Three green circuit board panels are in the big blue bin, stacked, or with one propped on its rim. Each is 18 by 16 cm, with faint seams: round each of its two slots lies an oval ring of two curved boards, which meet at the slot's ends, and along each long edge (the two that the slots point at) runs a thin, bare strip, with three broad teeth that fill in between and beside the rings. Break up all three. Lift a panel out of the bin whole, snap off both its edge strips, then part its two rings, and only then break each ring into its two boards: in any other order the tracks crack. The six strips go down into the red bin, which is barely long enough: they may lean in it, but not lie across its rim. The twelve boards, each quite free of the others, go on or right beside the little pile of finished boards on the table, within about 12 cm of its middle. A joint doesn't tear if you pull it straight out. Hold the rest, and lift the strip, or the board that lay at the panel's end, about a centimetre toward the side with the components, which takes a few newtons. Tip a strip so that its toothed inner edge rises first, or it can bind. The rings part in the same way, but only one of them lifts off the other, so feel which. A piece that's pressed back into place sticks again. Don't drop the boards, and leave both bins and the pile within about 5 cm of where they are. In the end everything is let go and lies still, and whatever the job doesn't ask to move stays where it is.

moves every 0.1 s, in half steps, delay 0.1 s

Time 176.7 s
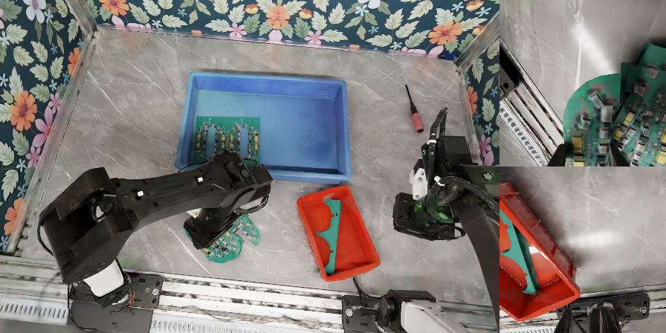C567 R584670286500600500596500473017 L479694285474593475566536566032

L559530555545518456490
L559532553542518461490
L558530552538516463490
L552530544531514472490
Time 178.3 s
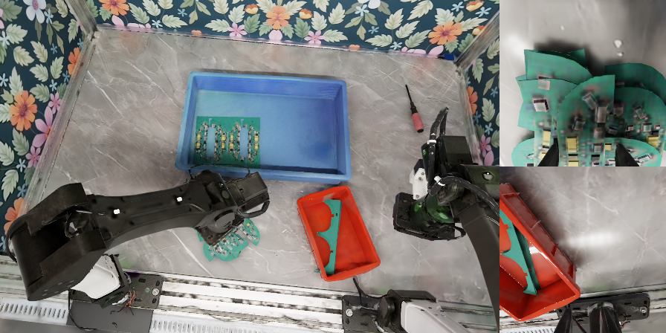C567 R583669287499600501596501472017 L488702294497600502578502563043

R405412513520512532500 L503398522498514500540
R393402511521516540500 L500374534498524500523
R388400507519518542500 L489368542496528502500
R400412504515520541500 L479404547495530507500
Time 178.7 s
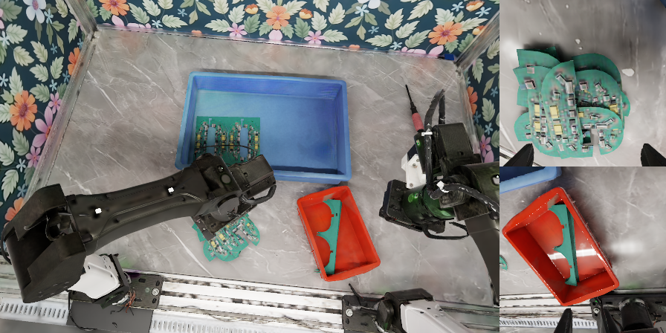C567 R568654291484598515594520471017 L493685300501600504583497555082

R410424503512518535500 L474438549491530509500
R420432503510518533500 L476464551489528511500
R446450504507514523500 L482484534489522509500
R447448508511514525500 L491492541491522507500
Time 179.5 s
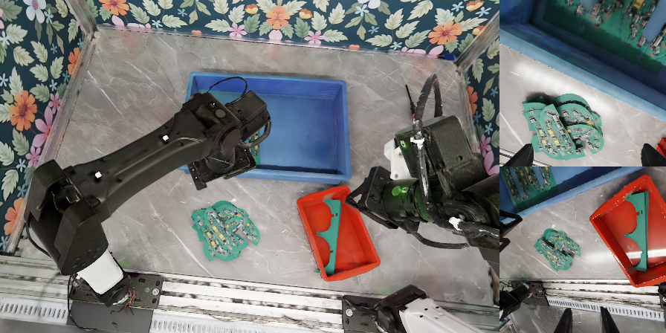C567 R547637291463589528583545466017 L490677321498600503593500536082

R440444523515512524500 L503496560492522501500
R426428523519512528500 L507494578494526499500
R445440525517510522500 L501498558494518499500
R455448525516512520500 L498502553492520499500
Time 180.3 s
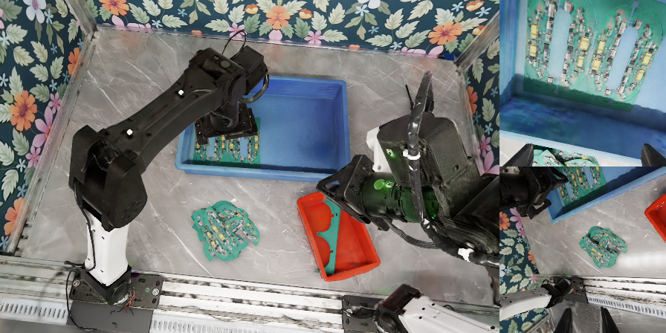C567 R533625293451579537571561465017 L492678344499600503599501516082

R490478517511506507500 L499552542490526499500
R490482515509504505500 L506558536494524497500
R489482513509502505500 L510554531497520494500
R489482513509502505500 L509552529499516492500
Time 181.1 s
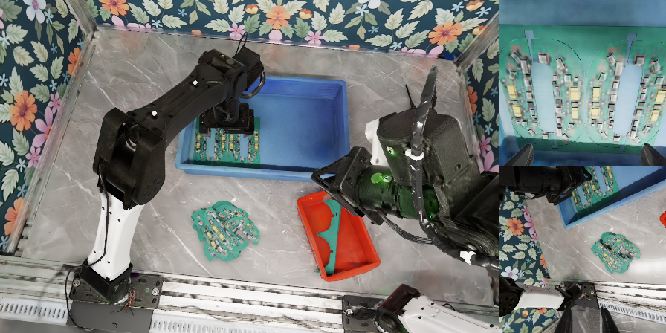C567 R532622296450576542568565466017 L492693351497600501600503497082

L503532508495502495500
L503532506495500495500
L500534504494498497500
L500534504494498497500
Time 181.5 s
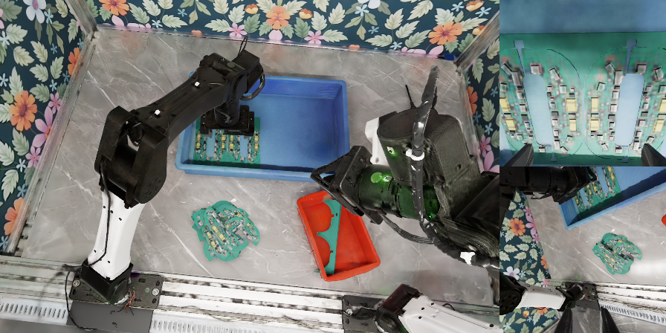C567 R531622296449575542568565466017 L492696352498600501600502495082

L500532502494498497500
L500526502494498497500
L500518500496498496500
L500516500496498496500
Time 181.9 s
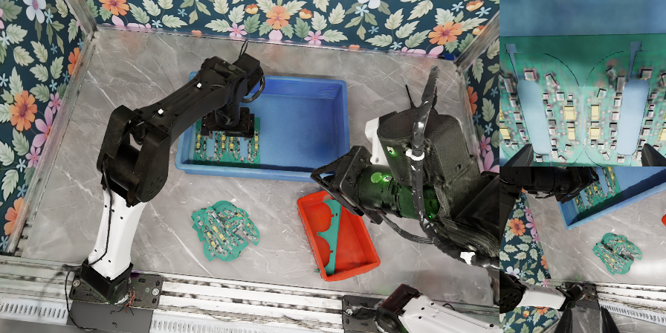C567 R531622296449575542568565466017 L492698352498600501600503495082

L500514500494498497500
L500512500494496497500
L500512500496496496500
L500508502496496496500
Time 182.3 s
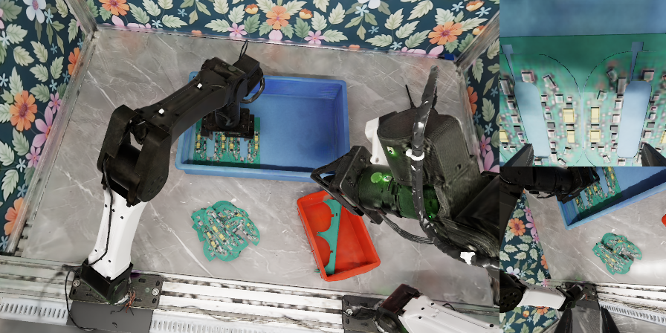C567 R531622296449575542568565466017 L492699352498600500600502495082

L500504502
hold
hold
hold
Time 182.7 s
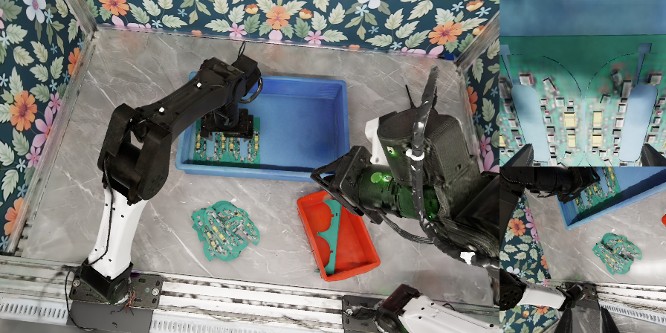C567 R531622296449575542568565466017 L492700352499600498600501496082

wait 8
L496508502
L492514503500502500500
L489522505
L486530504
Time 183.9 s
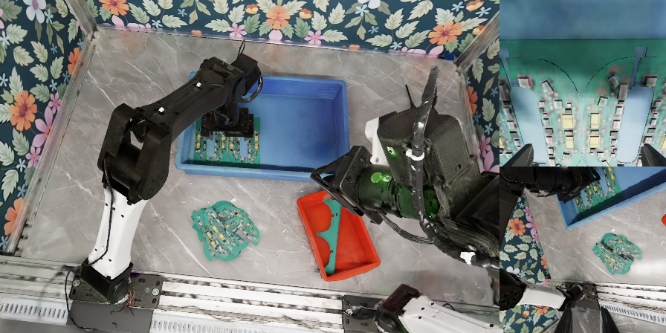C567 R532622296449575542568565466017 L492700353500600500600500497082

L486530498
L489524495496506502500
L493526493498506502500
L495530493
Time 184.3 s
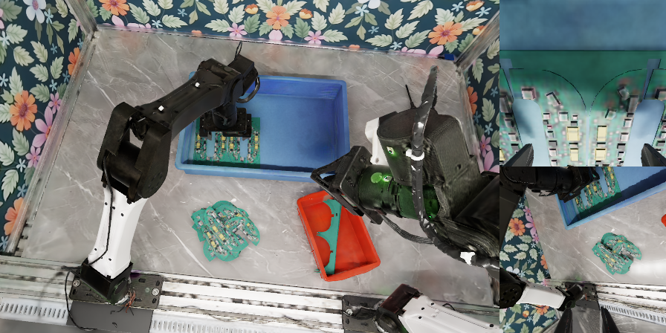C567 R532622296449575542568565466018 L491702354500600500600500497082

L493538493
L495538495
L495532495
L495524493
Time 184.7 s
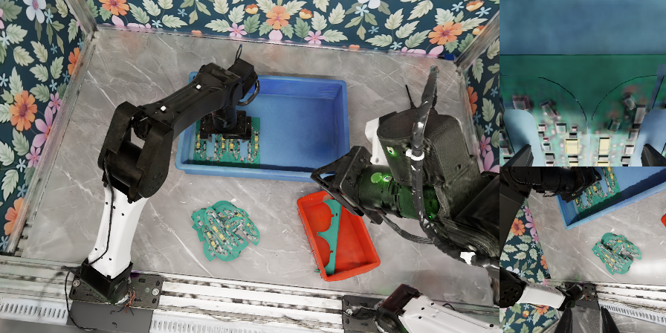C567 R532622296449575542569565466017 L491705354500600500600500497082

L493524491496504502481
L493524491496504502481
L495524491496504502489
L495524491
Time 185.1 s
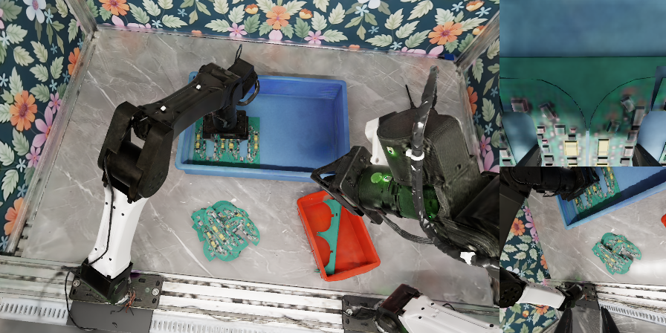C567 R532622296449575542569565466018 L491705354500600500600500497068

L495524491496504502500
L495524489496504502500
L497516490496504502506
L501510492496504502500
L507496493496504502500
L516482496
L524460499
L528438497
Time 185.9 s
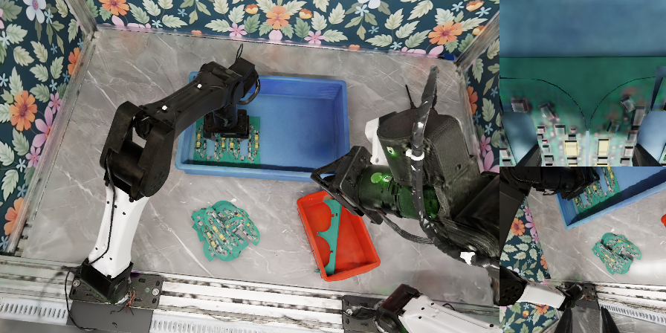C567 R532622296449575542569565466018 L492704356500600500600500496068

L525416491
L518406484
L505422477493500505500
L504426463491498505500
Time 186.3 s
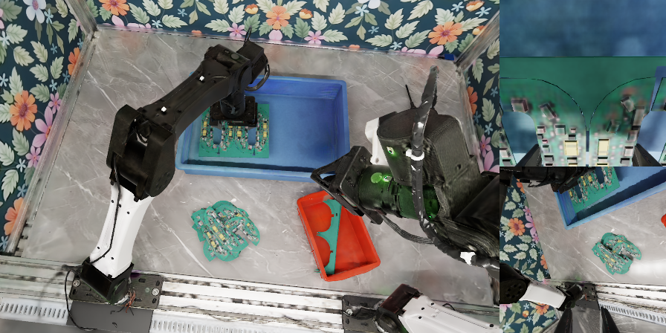C567 R532622296449575542569565466018 L497690358502600504600498495068

L504428451489498505500
L508428447488498503500
L519434439489490495500
L524442431489480489500
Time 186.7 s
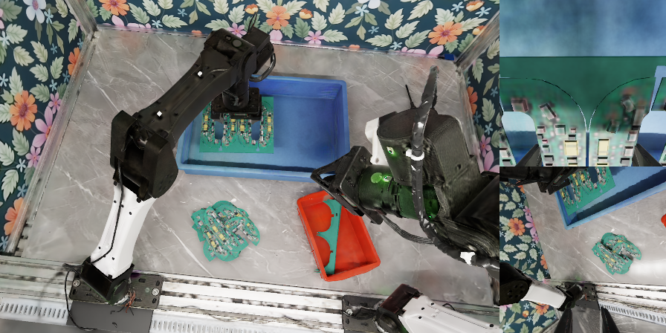C567 R532622296449575542569565466018 L500681354502600502600498496068

L528450426486468482500
L532442426489462473500
L536432433490456467500
L543432441492454463500
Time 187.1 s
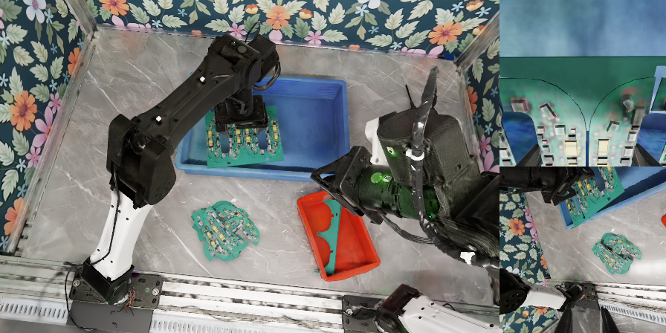C567 R532622296449575542569565466018 L502679344508599493599493513068

L548436446489454461500
L550444444485454461500
L552444444481456462500
L552442444479456460500
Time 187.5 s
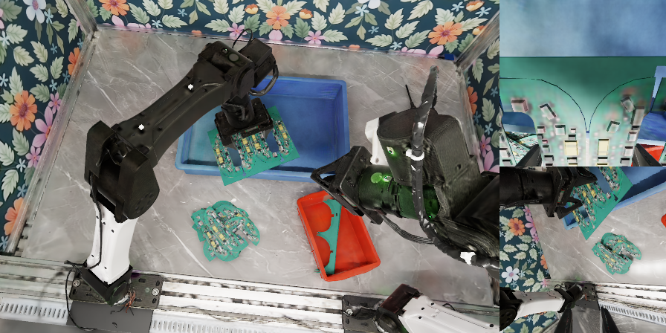C567 R532622296449575542569565466018 L508675336524596489591481536068

L552440444477458460500
L550438442473460463500
L552436442471462463500
L551438440468464464500
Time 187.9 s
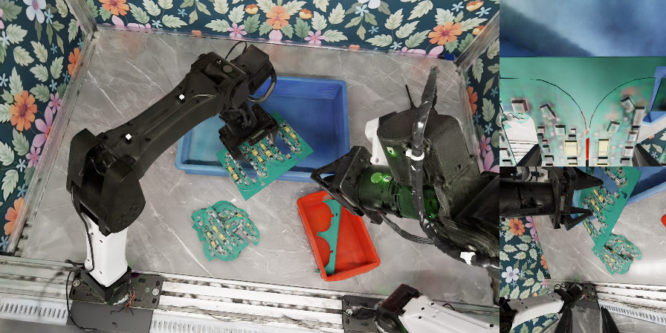C567 R532622296449575542569565466018 L514671329540590484579475557068

L549438438464466466500
L547438440464468468500
L537442453473478473500
L531444458475482477500
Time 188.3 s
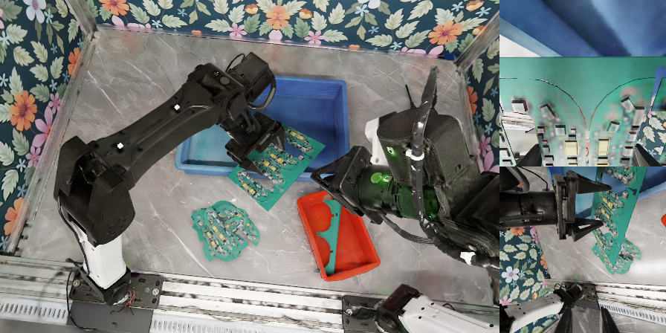C567 R532622296449575542569565466018 L519668322552582476565480573068

L528446462477484479500
L525448459478486480500
L521450459480490480500
L518452466486494482500
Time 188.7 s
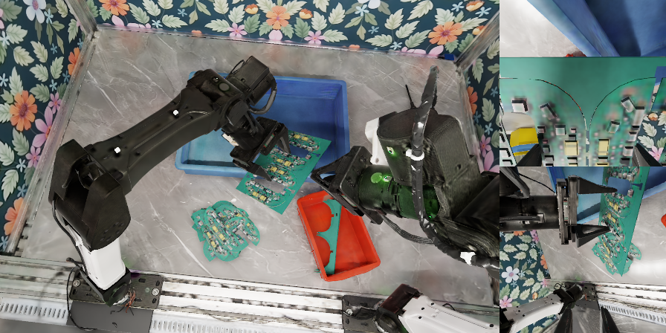C567 R532622296449575542569565466018 L522666318558576472558485580068

L515452470488496483500
L515452470488496485500
L514452466486496486500
L514452464486496486500
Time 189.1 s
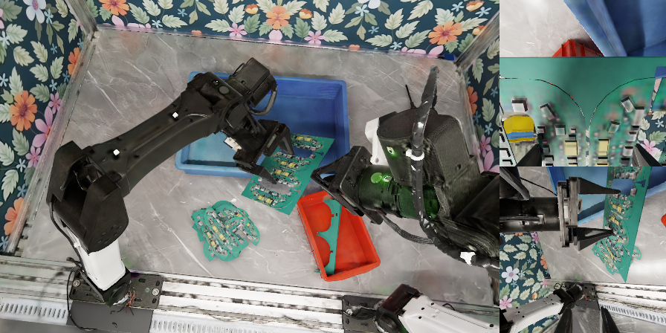C567 R532622296449575542569565466018 L524664317562573470554489583068

L510456469488498485500
L507458473492500487500
L505460477497500488500
L504462479499502490500
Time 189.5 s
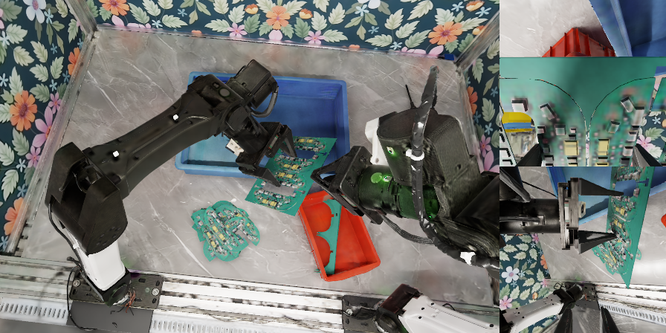C567 R532622296449575542569565466018 L525663315563570468552492585068

L502462480499502490500
L502462480501504490500
L502466482501502490500
L501480488499502494500
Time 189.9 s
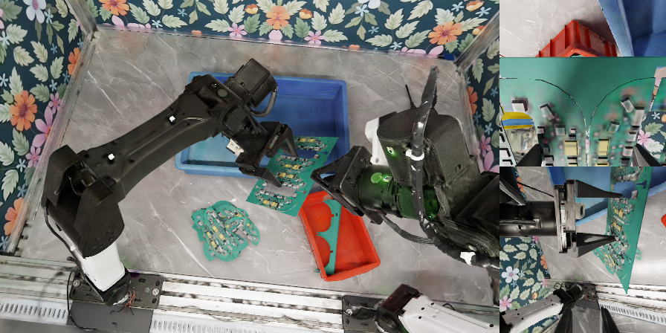C567 R532622296449575542569565466018 L525659314566568468552489585068

L500494496
L500504502
L500506502
L500508502
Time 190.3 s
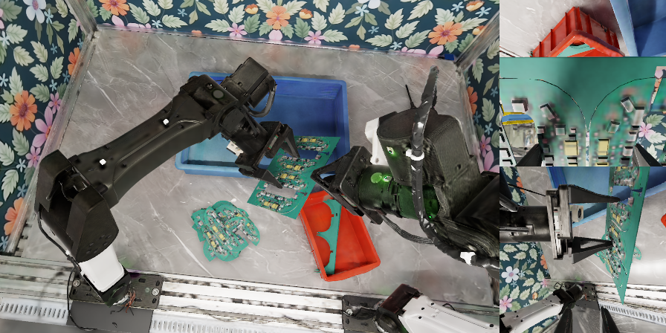C567 R532622296450575542569565466018 L525658313567567467553489584068

L500508502
L500508502
L500506502
L500506502
L500506502
L500506502
L500506502
L500504502
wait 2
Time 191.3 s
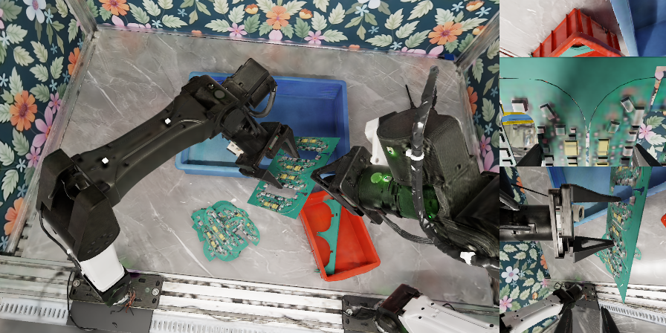C567 R532622296450575542569565466018 L525659313566567467553490584068

hold
R511522509500502500514
R522544518500502500514
R528564529500502500508
R527562541502504504500
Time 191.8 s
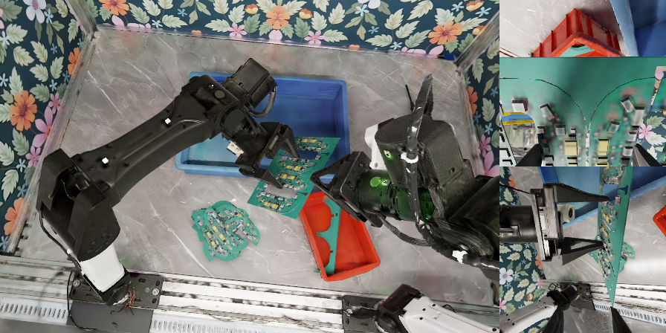C567 R535630296452578540570561463031 L525659313566567467553490584068

R515548541507500505500
R495538541509498507500
R481530541511496507500
R478518537511498507500
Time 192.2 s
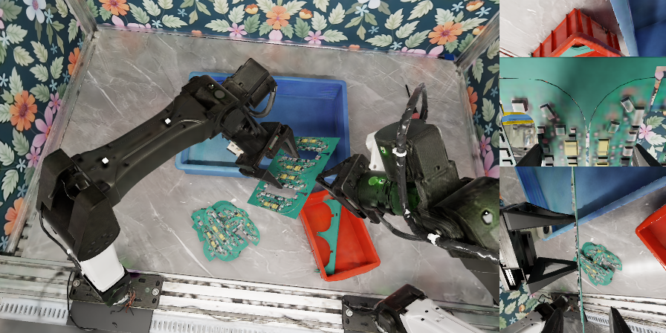C567 R537641300453579539569561461031 L525659313566567467553490584068

R478514535509500505500
R476512533509500505500
R479512531506500503500
R484508522504502504490
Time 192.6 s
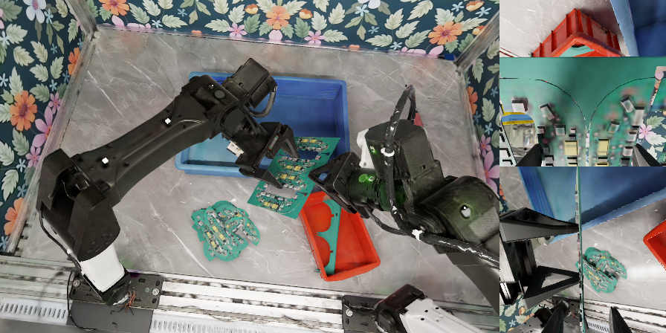C567 R535644303451577541569563463031 L525659313566567467553490584068

R490498517504502504490
R494496515502502502494
R495496513
R495498511
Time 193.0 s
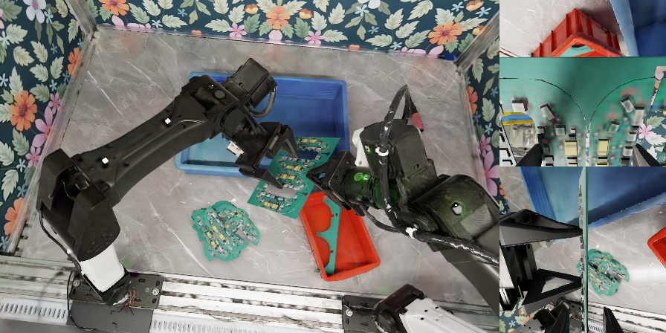C567 R534645304451577541569563464022 L525659313566567467553490584068

R495496511
R497492508
R499492506
R498492504
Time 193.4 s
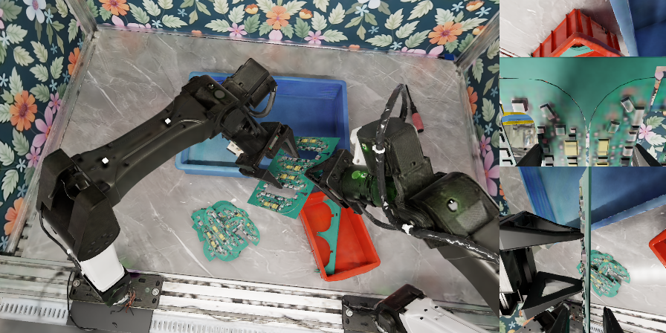C567 R534645305451577541569563464022 L525659313566567467553490584068

R500492502
R500494502502500502478
R500496500502500502478
R500498500502500502493
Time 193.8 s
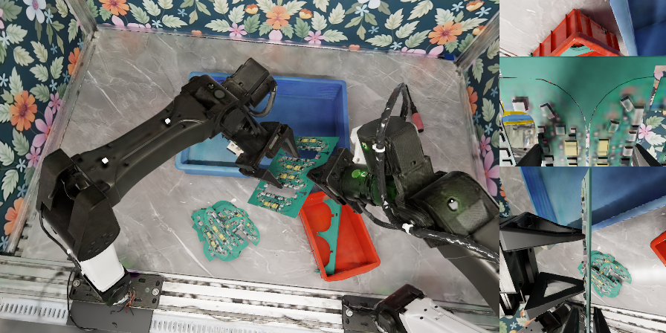C567 R534645305451577542568563463002 L525658313566567467552489584068

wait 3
R496494502
R495492505504500504499
R491488507505500507499
R485482510507500511499
R483478510510498513499
R481472510512498515499
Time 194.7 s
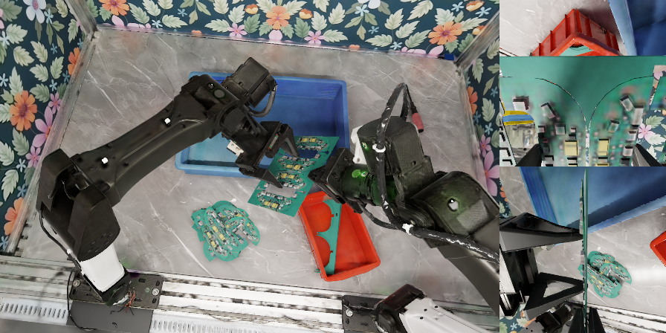C567 R534644305451576542568564463001 L525658313567567467552489584068

R481468510512496517499
R481466510514496516499
R481468510512496517499
R479468511512496515499
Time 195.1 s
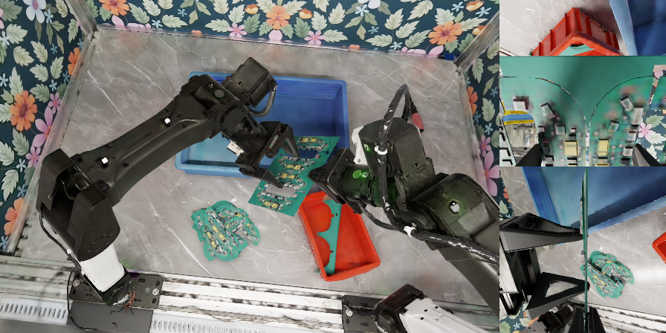C567 R534644305450575543566565463002 L525658313567567467553489584068

R479470511512494515499
R479470511512494513499
R479470511512494513499
R479470511512494513499
R481472510512496513499
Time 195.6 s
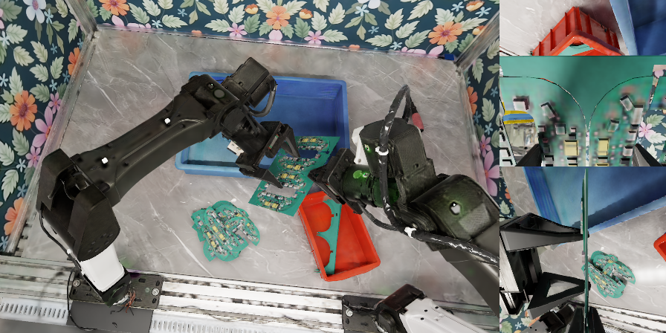C567 R533643306448574544565567464002 L525658313567567467553489584068

R487478508509496509499
R504502496
R511522493491502493499
R511526493489502491499
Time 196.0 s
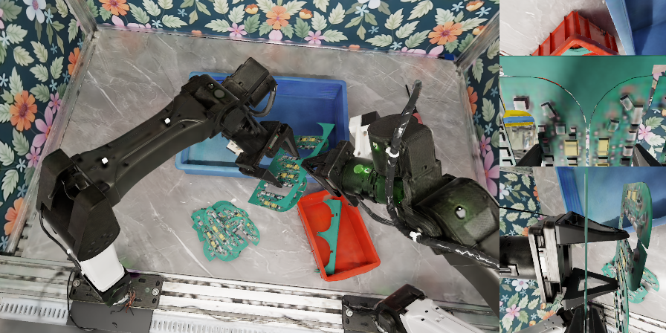C567 R530637308441565548560575472002 L525659313566568468552489584068

R511524491491502491499
R509524491491502491499
R507518495493502493499
R506514499495502495499
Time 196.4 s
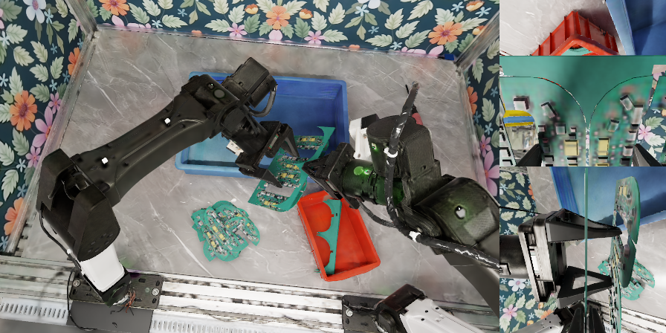C567 R530639306443568546562573469002 L525659313566568468552489585068

R504508502
R502502502
hold
hold
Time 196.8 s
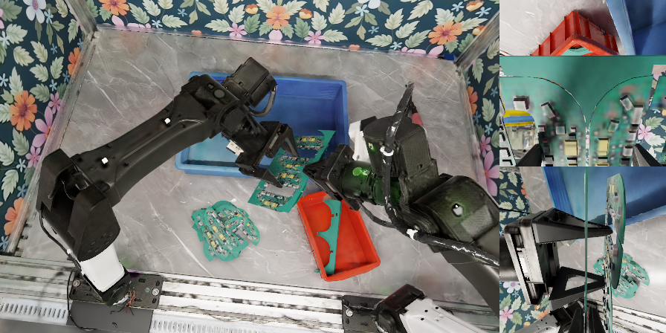C567 R531640306444570545563571468002 L525659313566568468552489585068

hold
hold
hold
hold
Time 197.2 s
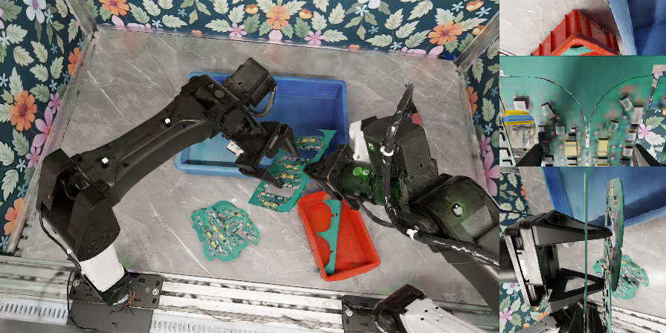C567 R531640307444570545563571468002 L525658313566567467553489584068

R513482490
R526466479
R544454463500498498499
R557448451500496498499
R556492445491490489499
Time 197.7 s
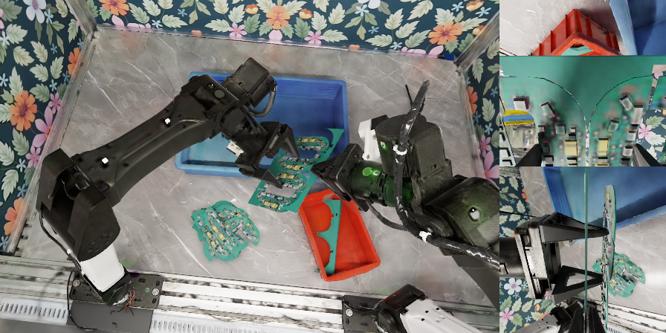C567 R536634304446569548563571468002 L525659313566567467553489584068

R548542446482484480499
R531562454477482479499
R528580461477480477499 L500500500521520489500
R526592465475480477499 L500500500542542479500
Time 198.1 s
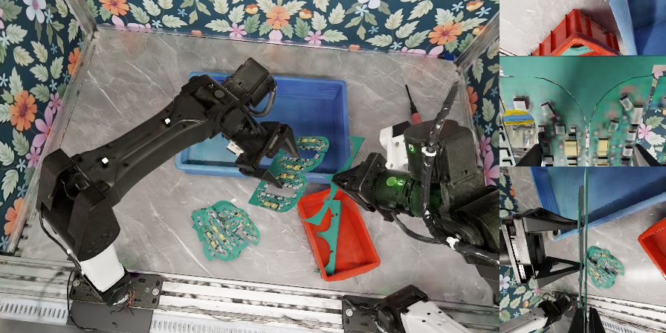C567 R543638299450576542570563468002 L525659313566567467553488584068

R528600464475480475499 L500500500559556473500
R528600466475480475499 L500498502569566468500
R530596466477480475499 L500498502574572465500
R532594468477482475499 L500498502576572463500
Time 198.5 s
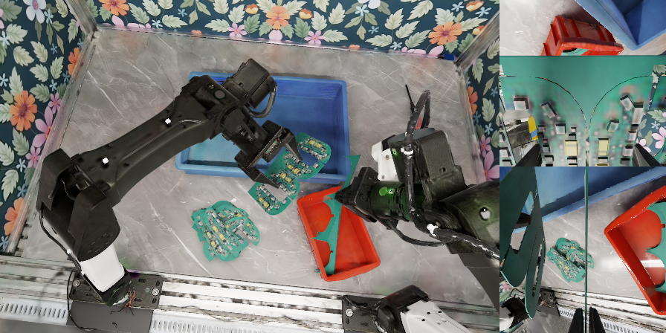C567 R547652295458586528580550467002 L525659312566567467570460559068

R533594470477482473499 L500498502576572463500
R533586472479484474499 L500498504572568465500
R531578474481486476499 L502494504567562468500
R527566477484488480499 L503492506557554471500
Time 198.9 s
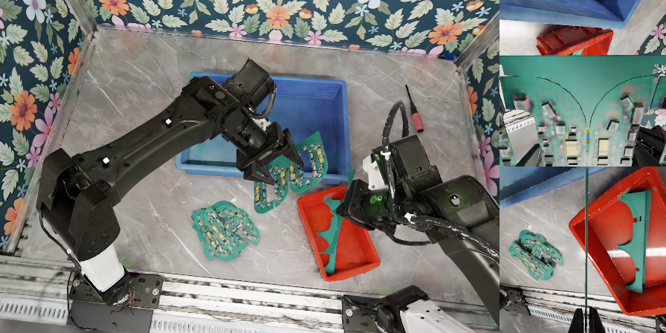C567 R551664292467593517588537470002 L525659312566567466575437520068

R522548479488492485499 L503492506544540477500
R518542482488494487499 L503492506542538479500
R516536484491494489499 L503492506542538479500
R514536486491494491499 L503492506542536479500
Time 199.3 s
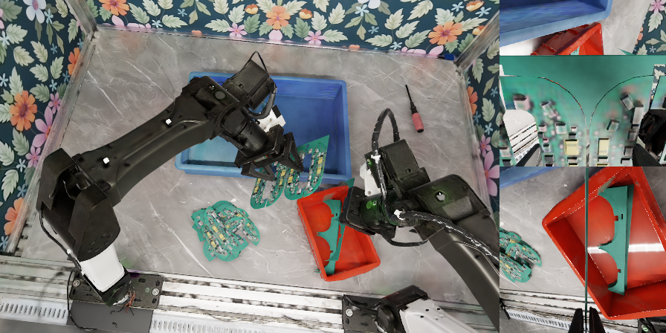C567 R553669291472595512591530472002 L525659311566567466570429493068

R512534486491496491499 L503492506538534479500
R511532487491496491499 L505492505536532482500
R511530487491496493499 L505492507534530482500
R511532487491496493499 L505492507534528482500
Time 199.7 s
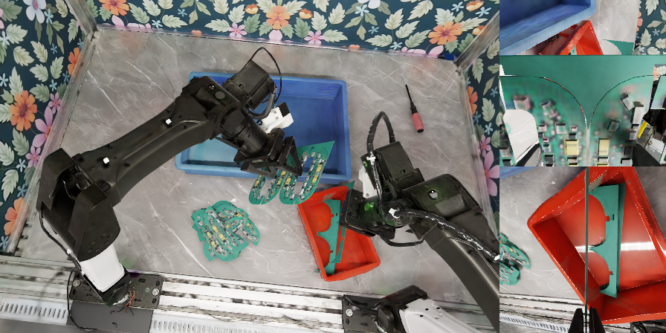C567 R555672290475596510592526473002 L525659311566567466562426474068

R509528487491496493499 L505492507530524484500
R507522487491496495499 L505492507553548474500
R505516489494498497499 L505492507578572461500
R505514487494500497499 L505492507597592450500
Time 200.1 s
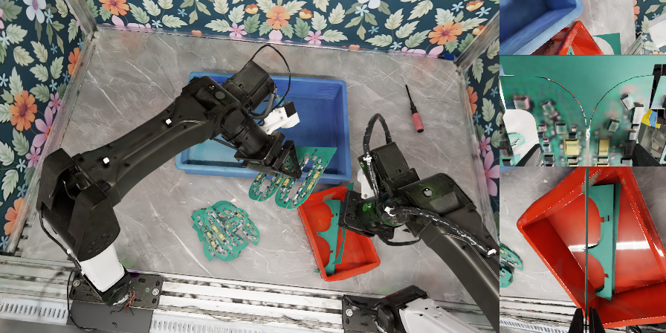C567 R555674290477597509593524473002 L525659311566567466548428450068

R505514487494500497499 L505492507608602445500
R505514487494500497499 L505492507612608442500
R505512487494500499499 L505492507616610442500
R503506492 L505492507616612442500
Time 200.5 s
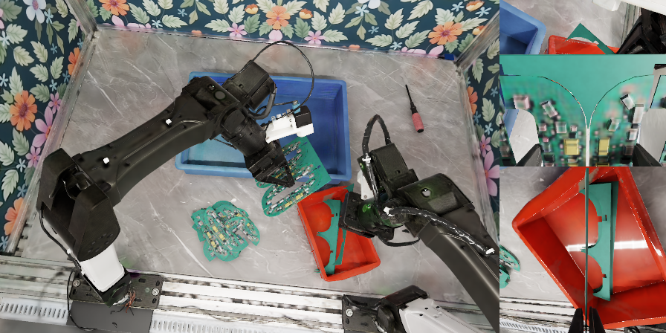C567 R556676289478597507593523473002 L524659310566567466497457410068

R501504494 L505490507618612442500
L505490507587582455500
L505490507557552469500
L505490507534528482500
